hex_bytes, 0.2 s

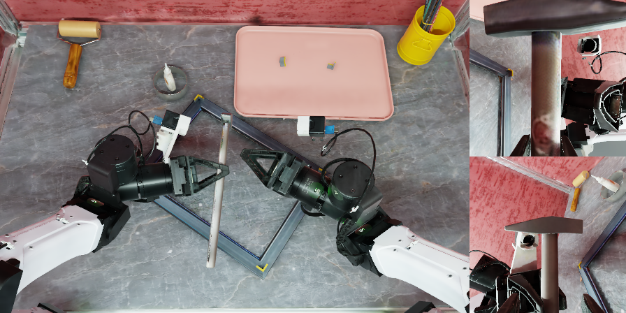R 40 644 279, -84 11 53, 28 92 26, 46. L -18 666 263, 96 16 22, 23 -92 -33, 22. Camera 836, 1 92 40, 100 -1 0

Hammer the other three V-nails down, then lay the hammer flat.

80080080080080080079680F80E8007F4806812FFF
